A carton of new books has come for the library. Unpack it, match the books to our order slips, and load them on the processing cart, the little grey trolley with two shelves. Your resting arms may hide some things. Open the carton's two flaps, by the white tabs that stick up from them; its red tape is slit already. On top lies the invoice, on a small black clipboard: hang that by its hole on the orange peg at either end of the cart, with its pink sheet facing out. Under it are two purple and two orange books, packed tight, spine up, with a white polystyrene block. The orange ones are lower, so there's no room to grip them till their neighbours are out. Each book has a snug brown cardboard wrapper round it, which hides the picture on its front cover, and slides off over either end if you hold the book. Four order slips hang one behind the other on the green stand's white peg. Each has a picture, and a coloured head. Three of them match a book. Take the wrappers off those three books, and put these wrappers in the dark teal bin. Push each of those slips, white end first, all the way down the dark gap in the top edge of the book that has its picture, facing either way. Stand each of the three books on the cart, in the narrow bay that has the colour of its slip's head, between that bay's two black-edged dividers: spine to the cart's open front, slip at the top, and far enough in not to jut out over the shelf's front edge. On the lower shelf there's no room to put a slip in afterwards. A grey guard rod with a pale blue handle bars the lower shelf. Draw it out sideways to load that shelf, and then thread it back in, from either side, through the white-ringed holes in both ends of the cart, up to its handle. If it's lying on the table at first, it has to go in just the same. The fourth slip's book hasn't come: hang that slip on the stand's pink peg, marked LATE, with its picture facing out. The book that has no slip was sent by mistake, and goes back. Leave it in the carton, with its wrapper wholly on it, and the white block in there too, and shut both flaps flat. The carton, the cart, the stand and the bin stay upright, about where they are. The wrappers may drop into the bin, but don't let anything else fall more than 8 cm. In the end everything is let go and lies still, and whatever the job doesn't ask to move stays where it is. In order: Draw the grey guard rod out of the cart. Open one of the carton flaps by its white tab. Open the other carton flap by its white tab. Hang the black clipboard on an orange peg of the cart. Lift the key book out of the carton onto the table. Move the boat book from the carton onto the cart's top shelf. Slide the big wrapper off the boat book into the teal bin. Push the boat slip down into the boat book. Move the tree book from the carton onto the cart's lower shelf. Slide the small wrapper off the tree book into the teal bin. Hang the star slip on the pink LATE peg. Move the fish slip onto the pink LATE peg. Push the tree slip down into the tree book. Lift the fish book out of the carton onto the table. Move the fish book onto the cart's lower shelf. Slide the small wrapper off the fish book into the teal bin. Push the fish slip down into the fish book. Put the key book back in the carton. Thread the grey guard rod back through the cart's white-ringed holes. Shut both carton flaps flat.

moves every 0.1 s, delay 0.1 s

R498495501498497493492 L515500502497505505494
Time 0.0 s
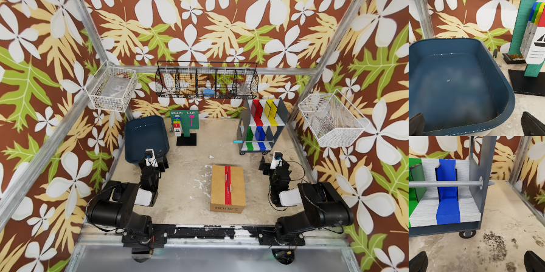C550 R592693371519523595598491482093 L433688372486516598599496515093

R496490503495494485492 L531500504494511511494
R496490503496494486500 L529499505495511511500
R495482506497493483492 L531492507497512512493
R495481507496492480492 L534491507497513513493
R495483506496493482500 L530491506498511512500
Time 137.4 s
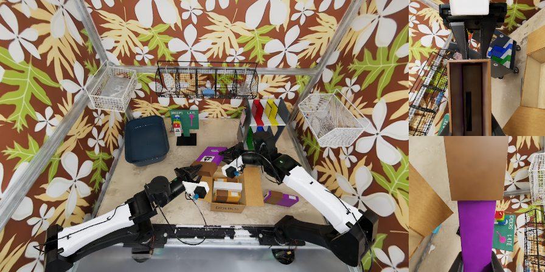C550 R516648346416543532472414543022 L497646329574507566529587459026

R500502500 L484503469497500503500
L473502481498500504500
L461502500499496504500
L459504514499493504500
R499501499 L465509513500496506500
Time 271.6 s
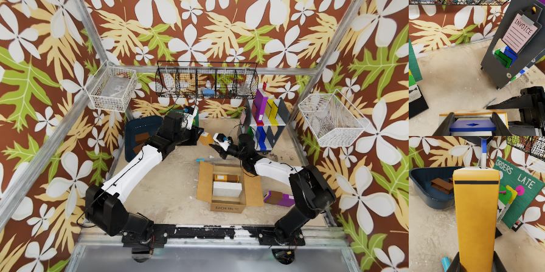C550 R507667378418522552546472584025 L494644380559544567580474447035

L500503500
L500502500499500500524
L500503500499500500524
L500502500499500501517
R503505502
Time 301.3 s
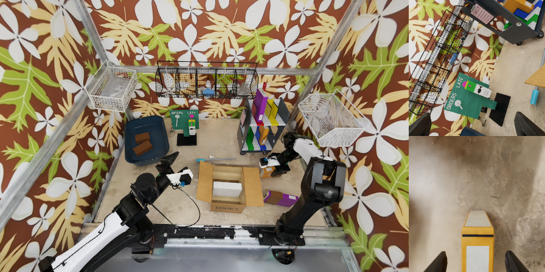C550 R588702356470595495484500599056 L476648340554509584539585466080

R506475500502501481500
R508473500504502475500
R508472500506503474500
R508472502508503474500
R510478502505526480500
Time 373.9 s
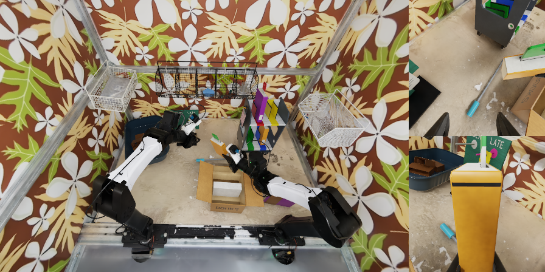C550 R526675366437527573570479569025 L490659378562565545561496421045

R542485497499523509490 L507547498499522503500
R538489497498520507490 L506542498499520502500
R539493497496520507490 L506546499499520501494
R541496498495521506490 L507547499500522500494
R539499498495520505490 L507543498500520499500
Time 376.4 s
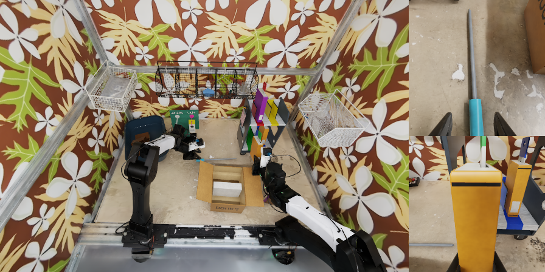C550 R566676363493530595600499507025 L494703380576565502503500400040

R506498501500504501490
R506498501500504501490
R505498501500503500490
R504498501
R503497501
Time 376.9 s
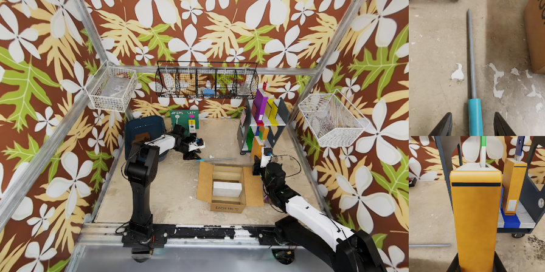C550 R567676363496531595600500505025 L494703380576565502503499400040

R501496501
R500496501
R499495501
R499495501
R499495501
R499495501
R499496501
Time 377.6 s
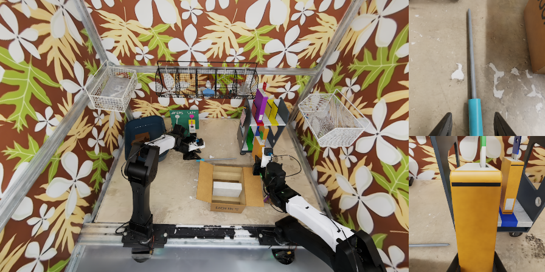C550 R568677363497531595600499504025 L494703380576565502503499400040

R499497500
hold
hold
R499498506501500501490 L500504501501498500500
R499497513 L500508502502497500500
R499497519 L500512502501496500500
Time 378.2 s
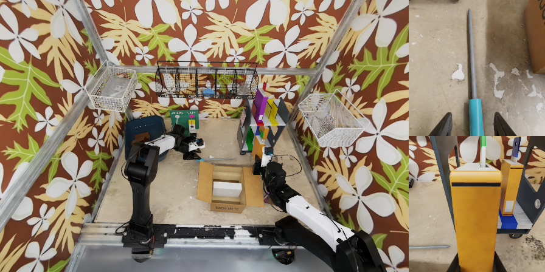C550 R568676364497531595600500503025 L494703381576565503503500400040

R497497522502500501490 L499516499500496501500
R496496522503499501490 L499517499500496501500
R496496522503499501490 L500519498499496501500
R497494523504499501490 L499522498499496500500
R497494524504499501490 L499524498499497500500
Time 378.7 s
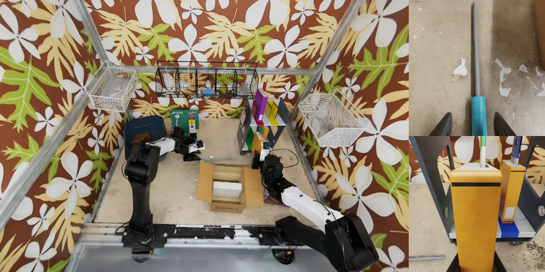C550 R569677372500532595600500500025 L494708381575565506506502400040

R496496523504498501490 L499524497
R496499522503498501490 L500522498499498501500
R495500520503498501490 L500515498
R495502518504498500490 L499509498
R495504516503497500490 L499505497
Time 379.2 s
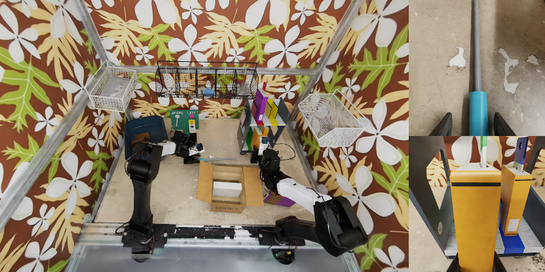C550 R569677380500531595600501500025 L494714381575566507508501400040

R496505513503498500490 L500505496
R497503511503498500490 L499505496
R496502510503498500490 L499505496
R497503509502498500490 L500504496
R497504509 L500502498
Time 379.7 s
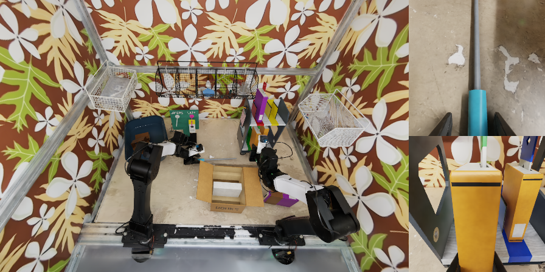C550 R568680384500531595600501500025 L493715381575566507509501400040

R497505509
R497504507
R497503505
R498501503
R498500502
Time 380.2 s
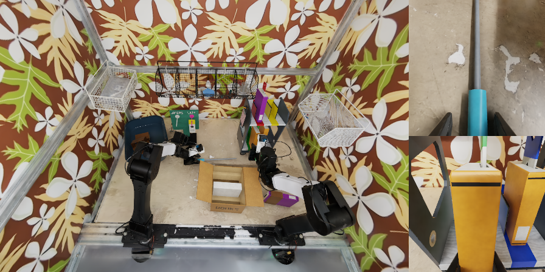C550 R568682386500531595600501500025 L493715381575566508509501400040

R498501502
R497502502
R498502501
R499502500
hold
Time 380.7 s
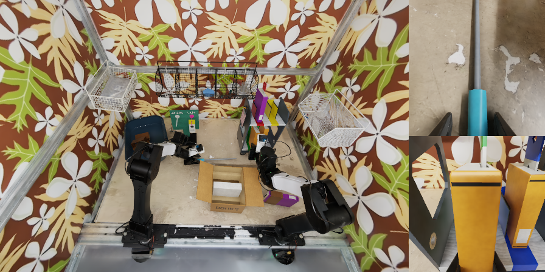C550 R568681387499530595600501501025 L493715381575566508510501400040

hold
R500502499
R500503499
R501503499
R500503499
R500503503
R500502507
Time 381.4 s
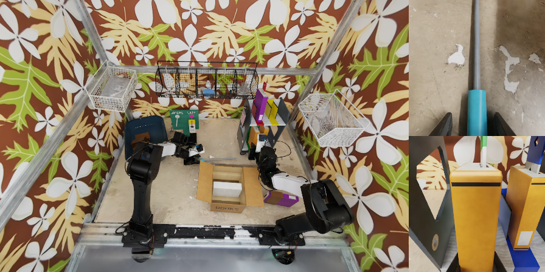C550 R568681387498529596600501502025 L493715381575566508509501400040

R499501510
R499495514501500499490
R498493518
R498494521
R499497523
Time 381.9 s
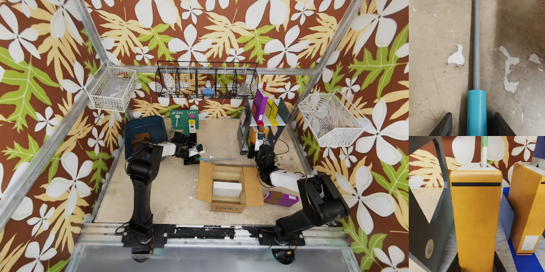C550 R568683391498531595600500502025 L493715381575566508509501400040

R499499525
R499498524
R499497522
R499496517
R499497513
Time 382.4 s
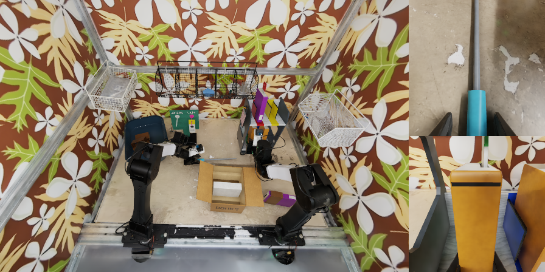C550 R568686399499532595600500502025 L493715381575566508509501400040

R499499510
R499499509
R500500507
R500501506
R500503506
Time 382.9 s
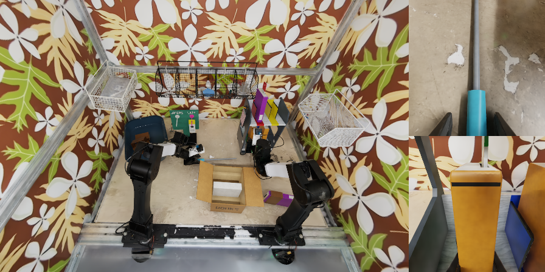C550 R567687402499531595600500502025 L493715381575566508509501400040

R500503505
R500502503
R500502502
R500501502
R500501502
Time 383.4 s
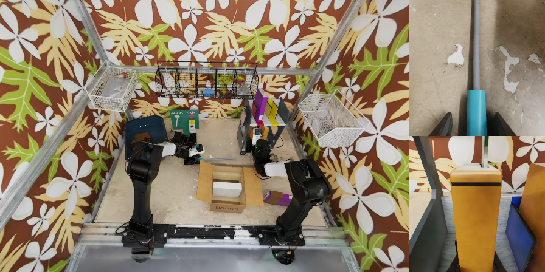C550 R567688402498529596600500502025 L493715381575566508509501400040

R500501502
hold
hold
hold
hold
hold
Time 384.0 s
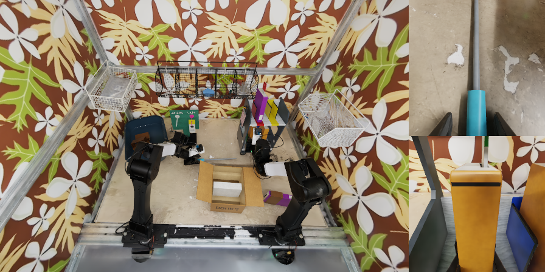C550 R567688403498529596600500502025 L493715381575566508509501400040

R500501499499500500525
R500501499499500500525
R501501499499501500522
R501503498
R501505497
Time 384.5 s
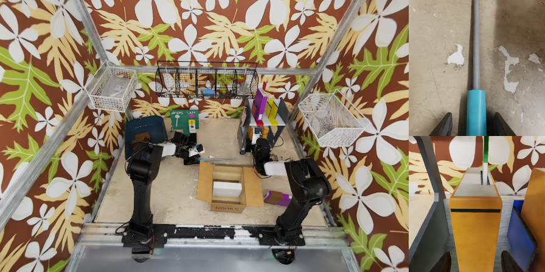C550 R567687404498528596600500502048 L493715381575566508509501400040

R501505497
R501505497
R501503489
R501501481
R502497470
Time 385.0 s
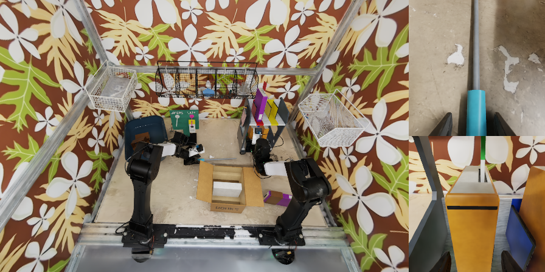C550 R568688403499529596600500501048 L493715381575566508509501400040

R502491463
R499490458498500499500
R498493455497499499500
R498499468496499499500
R506507475490499493500
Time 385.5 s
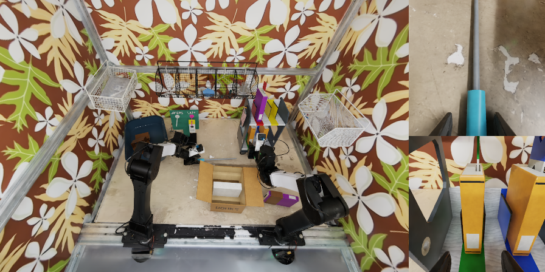C550 R569682389499529596600499501048 L493715381575566508509501400040

R511512479484498487500
R515511475480496482500
R517504474479495479500
R517502474479493479500
R515506472477492479500
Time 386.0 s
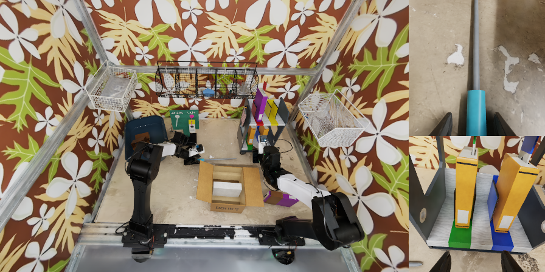C550 R573681381503542590599484504048 L493715381575566508509501400040

R513511469476491479500
R511511467475490479500
R510509466475489481500
R510506465476488482500
R509506463476487483500
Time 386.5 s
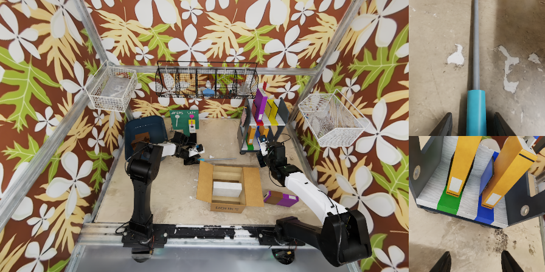C550 R578680372508562578591464519048 L493715381575566508509501400040

R507506461475486484500
R506506460475486485500
R505506459475485486500
R505506457475484488500
R505506456475483489500
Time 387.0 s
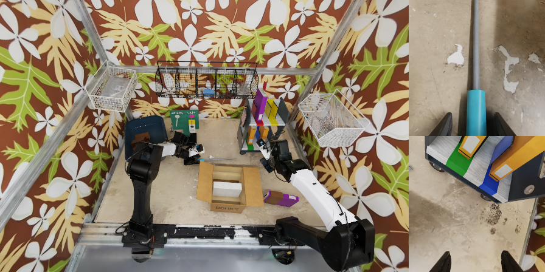C550 R581679361512578562579455541048 L493715381575566508509501400040

R504505455475482490505
R503505454475482492505
R503506452475481493500
R504506452475480495500
R505507451476479497500
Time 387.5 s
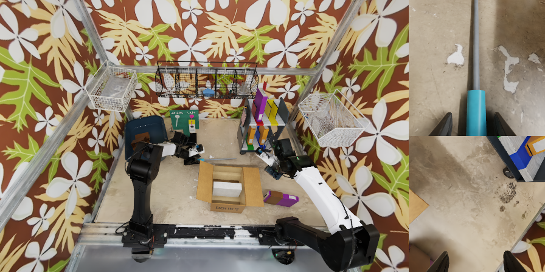C550 R584679348513590542564460566052 L493715381575566508509501400040

R505506451476478498500
R506507451477476500500
R506507451477475502500
R509509453479475504500
R508509457481477505500
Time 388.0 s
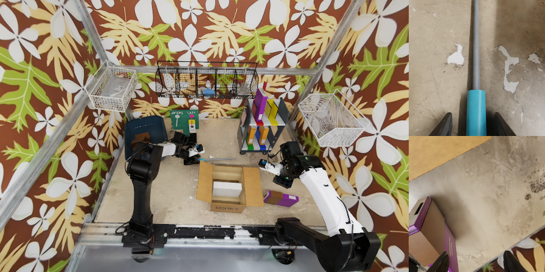C550 R589681334509597522545476586052 L493715381575566508509501400040

R505509462484479505500
R502510466485482506500
R501511470487484506500
R500511472488487506500
R498510475489489506500
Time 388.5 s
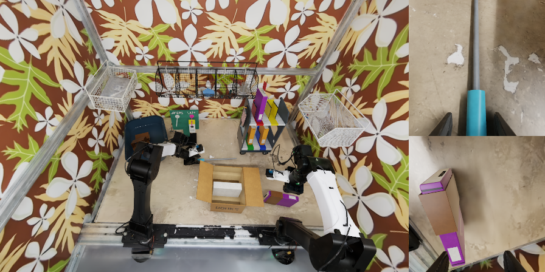C550 R595683326505599512530487595052 L493715381575566508509501400040

R497509477490491506500
R497508478490492507500
R497508478490493507500
R496509478490493507500
R493508480490494506500
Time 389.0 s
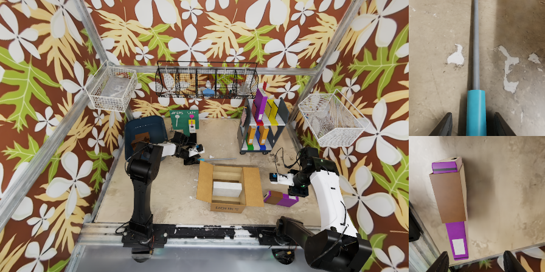C550 R598684323503600508523491597052 L493715381575566508509501400040

R491508482491495506500
R490507483492496506500
R490507484492497506500
R490506484492498506500
R490506484492499506500
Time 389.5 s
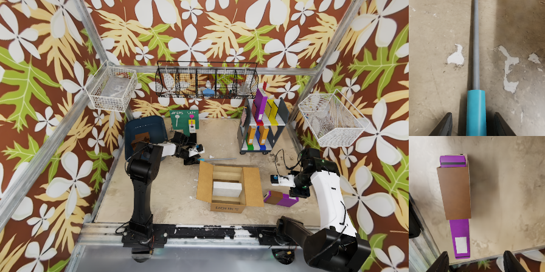C550 R598684322503600507519493598052 L493715381575566508509501400040

R491505486493499505500
R494504490495500504500
R497502495497500502500
R499500498
hold
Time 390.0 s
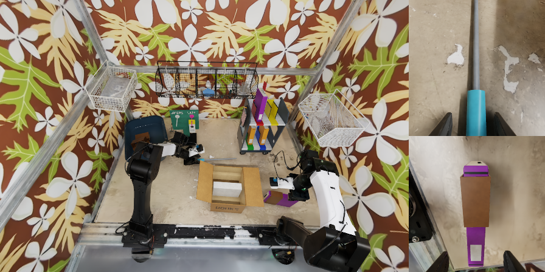C550 R596686318497600500519500598052 L493715381575566508509501400040

hold
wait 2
R501505502
R502510504502500499500
R502515504
R503516506504501499500
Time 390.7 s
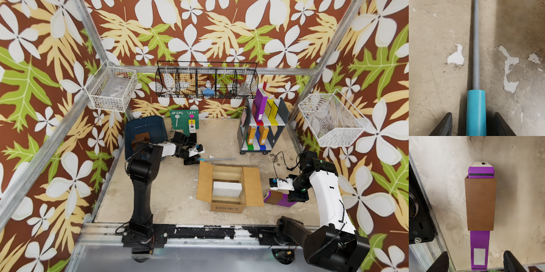C550 R596687318497600499519502598052 L493715381575566508509501400040

R503514507505501499500
R503512508505501498500
R503509508505500498500
R503508508505500499500
R503508506504501499500
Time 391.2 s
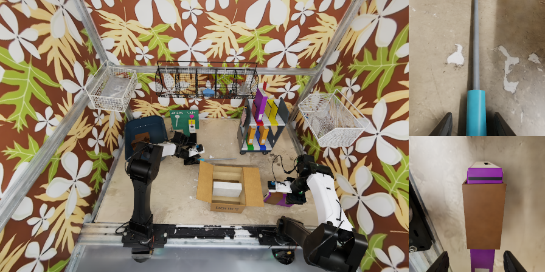C550 R596693317496600498519503598052 L493715381575566508509501400040

R502508505504500499500
R502507505504500499500
R502504506504500499500
R502501507504500499500
R502500507504500499500
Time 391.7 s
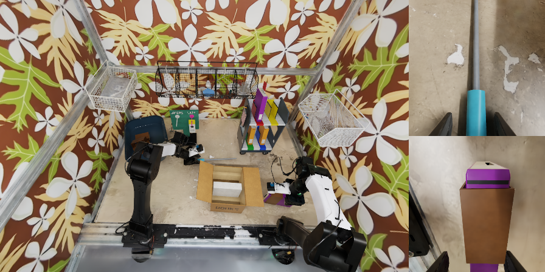C550 R596696317496600498519503598052 L493715381575566508509501400040

R502500506503500499500
R502500505503500499500
R502500505503500499500
R502500504
R501500502
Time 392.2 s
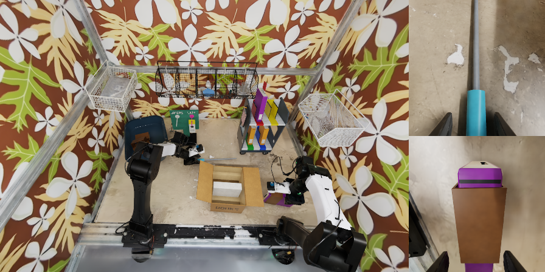C550 R596696318497600499519501598052 L493715381575566508509501400040

hold
hold
hold
hold
hold
R500500500500500500460
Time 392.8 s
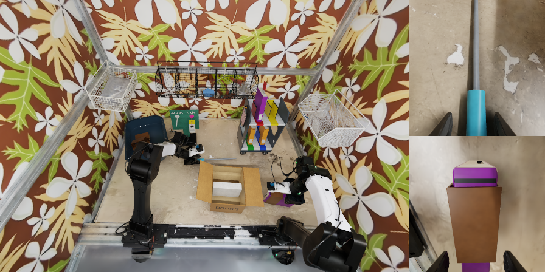C550 R596696318497600501519499598052 L493715381575566508509501400040

R500500500500500500460
R500500500500500500465
R500500500500500500479
R500500500500500500479
R500500500500500500479
